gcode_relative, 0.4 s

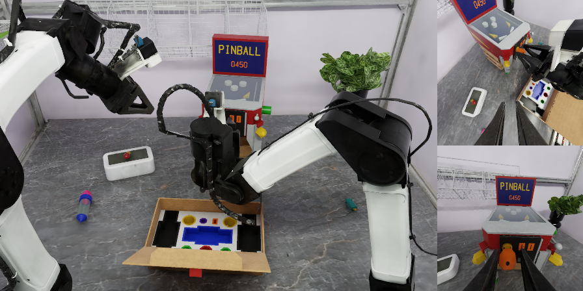R 358 -11 227, 98 -19 0, -19 -98 3, 36. L 322 146 293, 33 -62 -71, -88 -47 0, 15. Camera -357 22 678, 81 -3 -58, -4 -100 0

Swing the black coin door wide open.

T1 G91 G1 X0.2 Y-0.7 Z0.8 A0.1 B0.0 C0.1 S36.4
T2 G91 G1 X0.0 Y0.0 Z0.0 A0.0 B0.0 C0.0 S15.4
